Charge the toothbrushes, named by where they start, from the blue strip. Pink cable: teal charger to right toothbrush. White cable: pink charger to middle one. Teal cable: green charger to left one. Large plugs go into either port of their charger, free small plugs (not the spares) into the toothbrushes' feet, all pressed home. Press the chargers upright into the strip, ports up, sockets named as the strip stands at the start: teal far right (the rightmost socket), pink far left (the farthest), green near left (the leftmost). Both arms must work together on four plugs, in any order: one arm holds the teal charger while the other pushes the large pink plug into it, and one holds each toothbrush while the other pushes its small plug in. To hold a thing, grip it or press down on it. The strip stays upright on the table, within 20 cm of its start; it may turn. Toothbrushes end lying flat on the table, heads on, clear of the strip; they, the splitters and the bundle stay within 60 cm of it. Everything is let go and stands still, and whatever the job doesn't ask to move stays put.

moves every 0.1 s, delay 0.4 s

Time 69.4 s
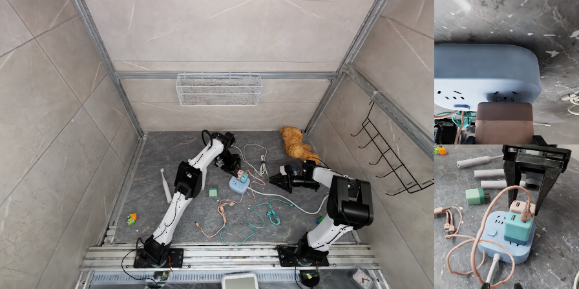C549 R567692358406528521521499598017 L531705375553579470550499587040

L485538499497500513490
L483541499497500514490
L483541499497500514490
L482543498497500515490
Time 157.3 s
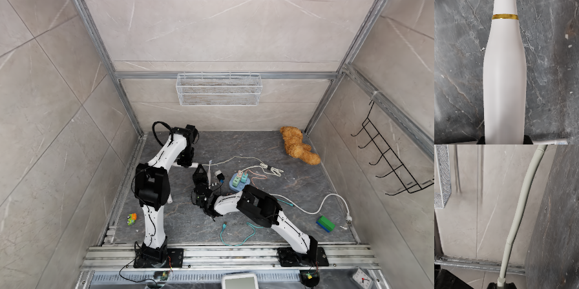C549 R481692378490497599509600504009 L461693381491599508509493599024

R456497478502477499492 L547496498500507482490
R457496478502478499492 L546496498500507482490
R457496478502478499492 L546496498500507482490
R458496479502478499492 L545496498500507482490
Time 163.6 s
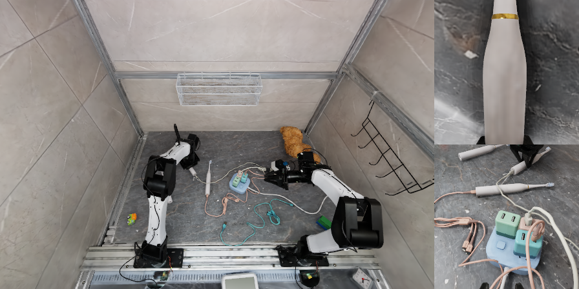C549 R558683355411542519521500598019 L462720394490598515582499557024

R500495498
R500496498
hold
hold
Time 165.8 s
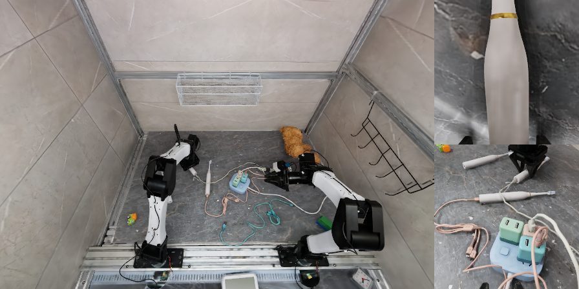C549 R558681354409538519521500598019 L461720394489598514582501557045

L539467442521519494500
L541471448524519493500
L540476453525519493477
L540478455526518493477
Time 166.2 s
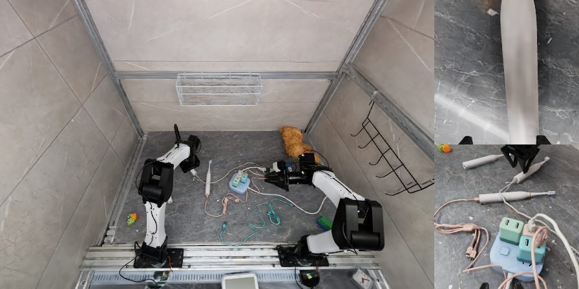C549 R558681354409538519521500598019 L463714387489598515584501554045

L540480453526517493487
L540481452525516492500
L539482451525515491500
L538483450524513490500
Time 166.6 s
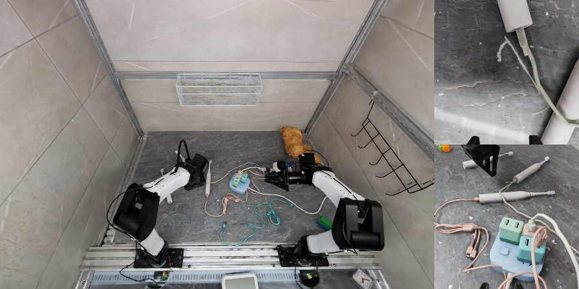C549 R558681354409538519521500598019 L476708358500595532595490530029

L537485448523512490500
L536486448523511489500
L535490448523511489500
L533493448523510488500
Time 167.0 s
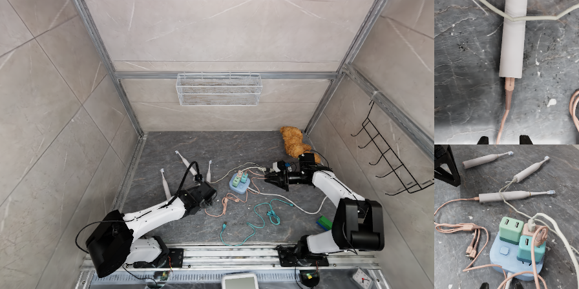C549 R558682354409538519521500598019 L488706336514586549599483501023

L526497464519505488500
L519500479514500488500
L510496498509495489500
L507491503505495489500
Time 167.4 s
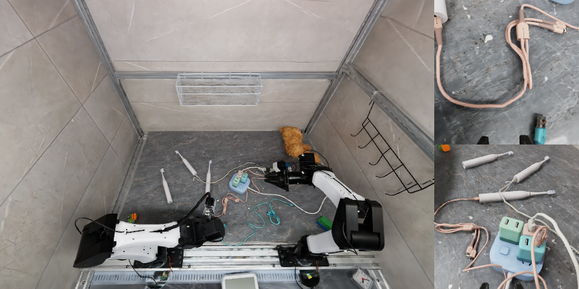C549 R558682354409538519521500598019 L500706313532574559594482472023

L506489504503496491500
L505491503502497493500
L503493502501497494500
L503493501501498495500
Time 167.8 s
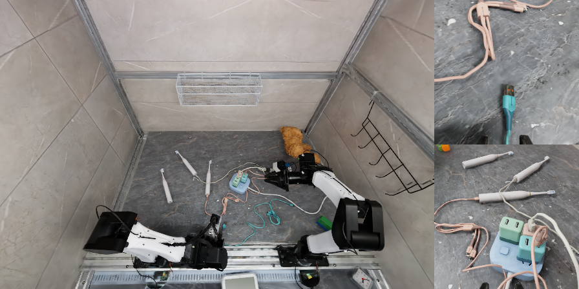C549 R558682354409538519521500598019 L505709304539565566591483463023

L502495501501498496500
L502496501500499497500
L501497501
hold
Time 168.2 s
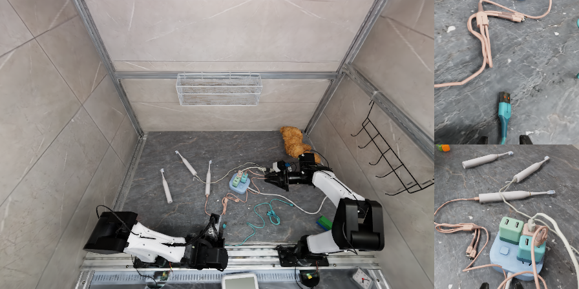C549 R558682354409538519521500598019 L506708305540562568591480464023

hold
hold
hold
hold
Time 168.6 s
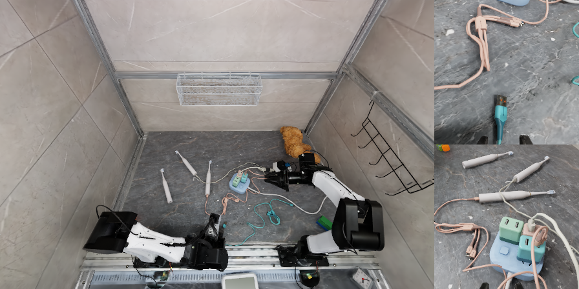C549 R558682354409538519521500598019 L507707305541560568591478465023

L504511506
L507519511
L508519510500502501500
L511518509500504500500
L515513507499505498500
L515514507499504499500
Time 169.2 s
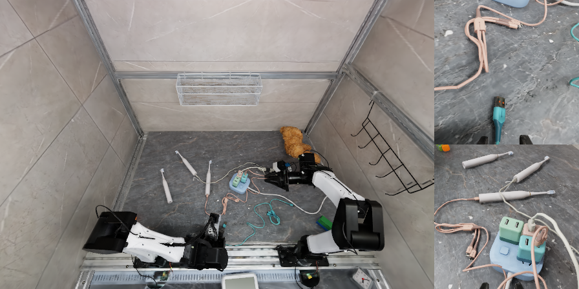C549 R558682354409538519521500598019 L507708306541560569591477466023

L515513505499504499500
L513508502499504499500
L509507500499504499500
L507508499499503499500
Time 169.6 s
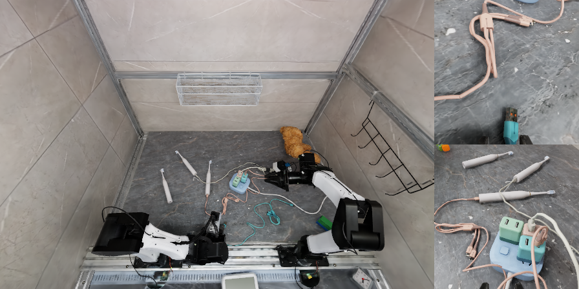C549 R558682354409538519521500598019 L507714310540560570592479466023

L504511498499503500500
L503510498499503501500
L504506499498503501500
L505505499
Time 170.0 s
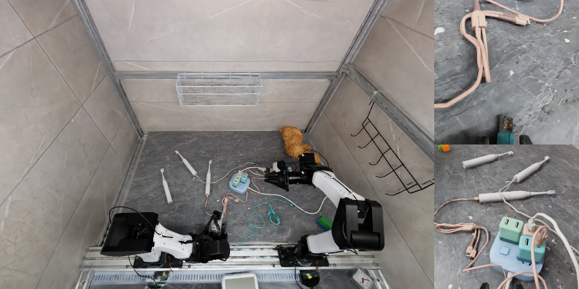C549 R558682354409538519521500598019 L510716312541559569591478465023

L504507499
L504509498
L503510498
L502509498
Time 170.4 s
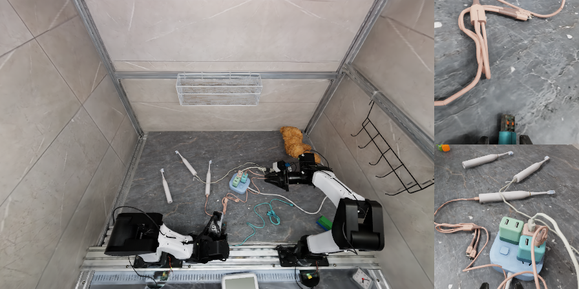C549 R558682354409538519521500598019 L510718312542559569591477465023

L502506498
L503505498
L503505498
L502505498
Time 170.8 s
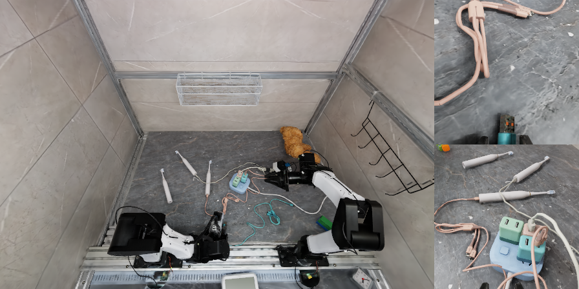C549 R558682354409538519521500598019 L510719312542559569591477464023

L502505498
L501504499
L501504499
L500504499
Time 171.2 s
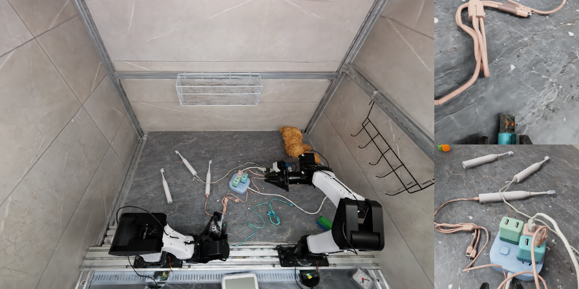C549 R558682354409538519521500598019 L510719312542559569590477464023

L499504498
L499504498
L499504498
L498504499
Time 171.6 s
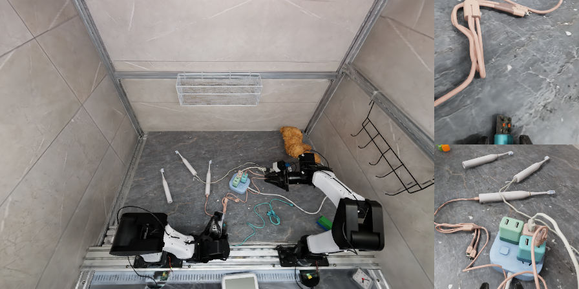C549 R558682354409538519521500598019 L511720312543559568590476463023

L498503499500500502477
L498504499500500502477
L499503499500500501487
L499503498499500501487
L498503498499500501487
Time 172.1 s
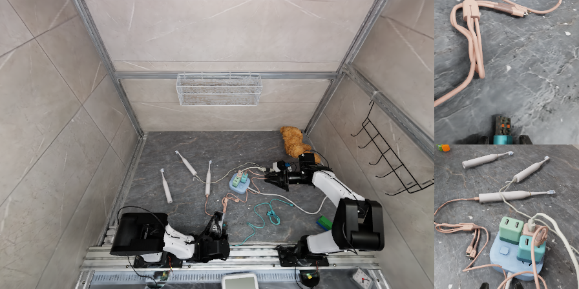C549 R558682354409538519521500598019 L511720312543559568590477463018

L498503498
L498502499
L498502499
L498502499
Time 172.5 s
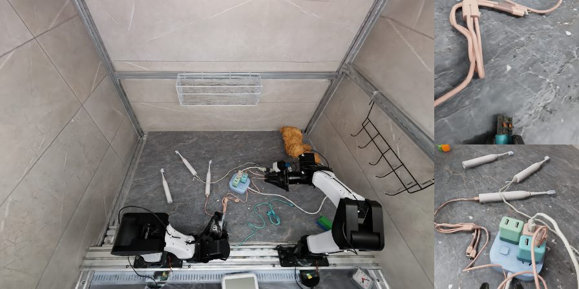C549 R558682354409538519521500598019 L511720312543559568590477463013

L498502499
L498502499
L498502499
L498502499
L499501499
L500486500
L500471502
L502456509502508509490
L506445518505515516490
L509447523507523523490
L507456522508528528490
L505468519509531532490
L506471518509533533490
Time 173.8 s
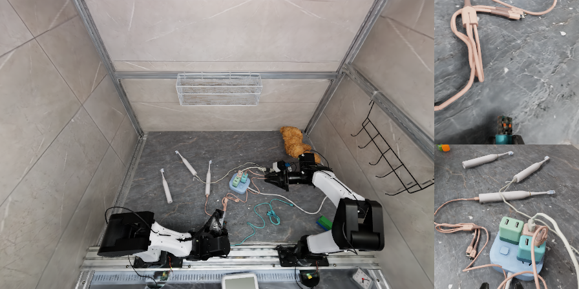C549 R558682354409538519521500598019 L510716311542563565590479462013

L509471520509534531490
L509473522509533531490
L508475522509533530490
L509476522509533530490
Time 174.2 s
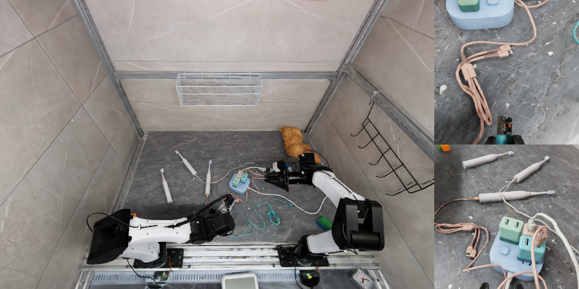C549 R558682354409538519521500598019 L513701320539572557580504440013

L509476524509533529490
L508477525509533529490
L507478526509533529490
L506479526509533529490
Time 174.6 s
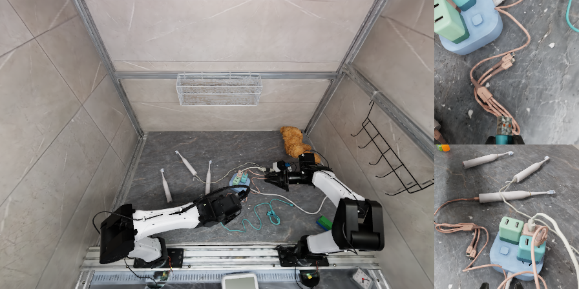C549 R558682354409538519521500598019 L516695327531582549553527420013

L506480527509532529490
L505481527510532529490
L505482528510531529490
L503482530511531530490
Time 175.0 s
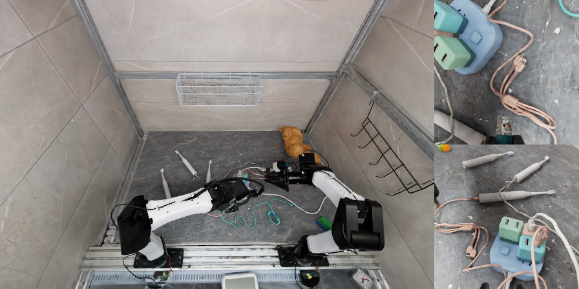C549 R558682354409538519521500598019 L518690334520588543516541410013

L503483531511531530490
L502484532511531531490
L501486532511531531490
L501487532511531531490
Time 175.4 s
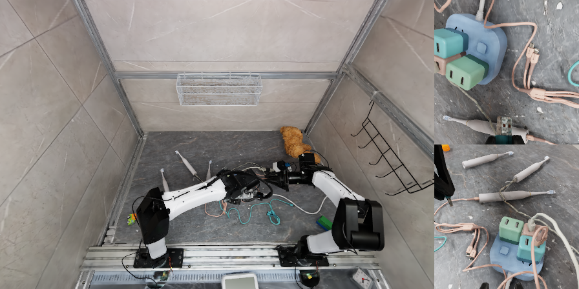C549 R558682354409538519521500598019 L521688340508591541476542413013

L501491531511530531490
L502493531511530531490
L503499531511530531490
L503504531511531531490
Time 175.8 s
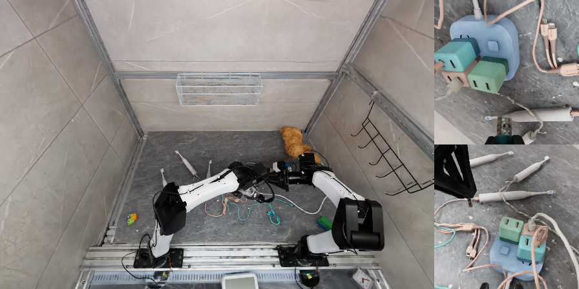C549 R558682354409538519521500598019 L524686347498590544444536425013

L503509526510523523490
L505512522510515514490
L504507517509508507490
L504501514508504503490
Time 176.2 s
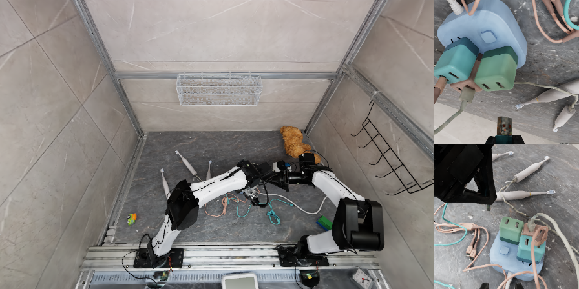C549 R558682354409538519521500598019 L525689354485585551414514452013

L504495513508502501490
L503493511508501500490
L502493510507501500490
L502494510507500500490
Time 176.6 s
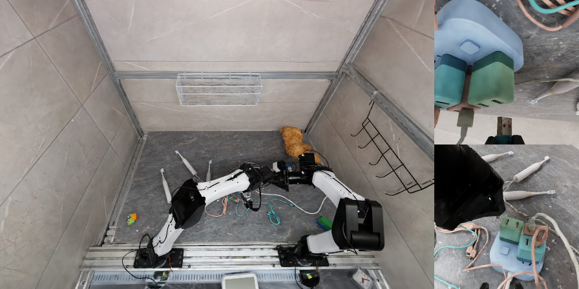C549 R558682354409538519521500598019 L525694358481581556406501466013

L501493508506500500490
L501494506504500500490
L500496503
L500498501
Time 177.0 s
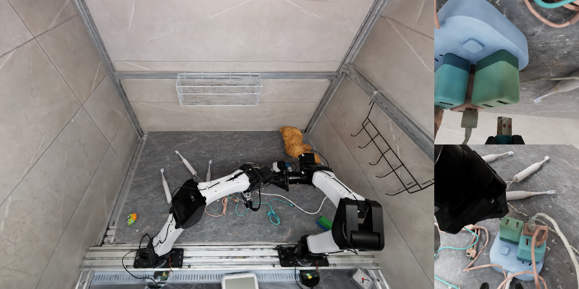C549 R558682354409538519521500598019 L525694359481580557405501468013

hold
hold
hold
L500502500499501500490
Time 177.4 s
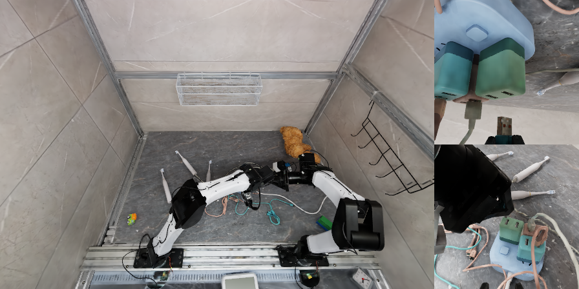C549 R558682354409538519521500598019 L526693361481577561405502468013

L500505500499502500490
L499507500499503500490
L499509500498504499490
L501506500499504498490
L503501500499504497490
L504496499499503496490
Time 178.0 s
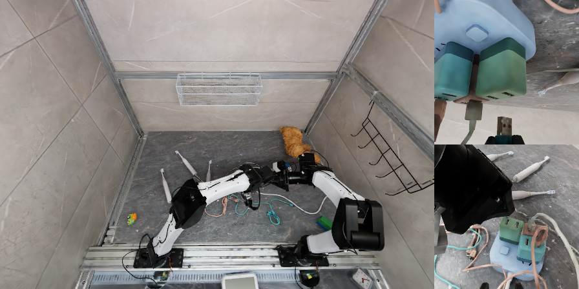C549 R558682354409538519521500598019 L526694361481577561405501469013

L503496498498502496490
L502496497498501497490
L501496496498501497490
L501496496498501497490
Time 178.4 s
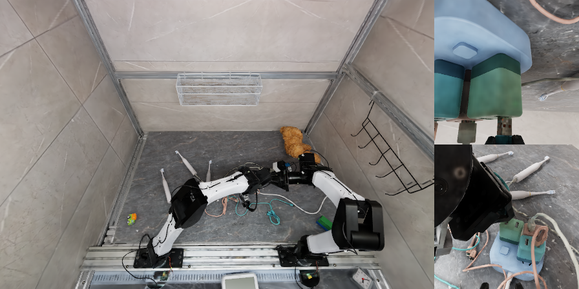C549 R558682354409538519521500598019 L525698362481576562404499472013

L501496496498501497490
L501496496498501497490
L501496498
L500496499
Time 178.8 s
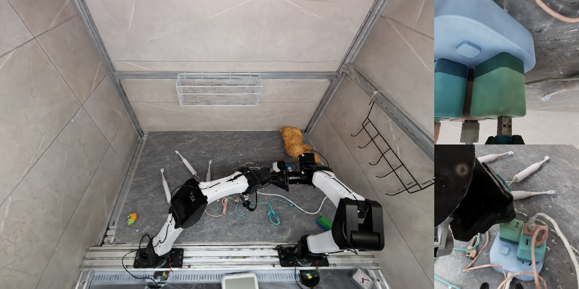C549 R558682354409538519521500598019 L525698362482576562404500473013

L500496500
L500498501
hold
hold
